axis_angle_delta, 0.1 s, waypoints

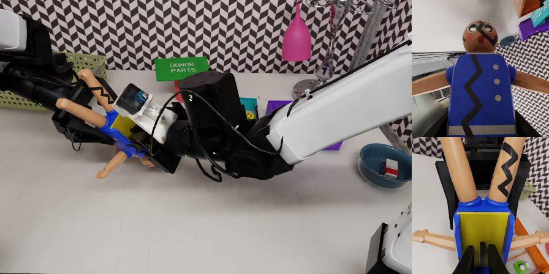R 246 70 142, 52 78 -35, 84 -38 38, 17. L 264 110 149, -25 -90 -36, 86 -38 35, 60. Camera -157 -24 480, 76 -5 -65, -4 -100 3

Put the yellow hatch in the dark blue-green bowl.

right rotation: 0.53 -0.59 -0.61 0.6; gripper: 1.8
left position: 0.0 0.0 0.0; rotation: -0.18 -0.88 -0.45 0.7; gripper: 1.9
